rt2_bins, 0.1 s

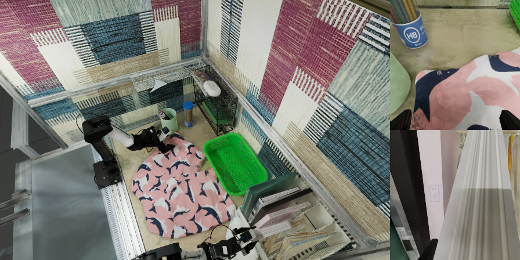R 511 -379 184, 100 -3 -1, -3 -100 -1, 39. L 383 303 64, 87 4 -49, 4 -100 -1, 94. Camera 199 -425 1152, 27 54 -80, 90 -44 0

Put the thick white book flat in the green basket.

0 129 128 137 128 126 128 152 128 128 128 128 128 128 0
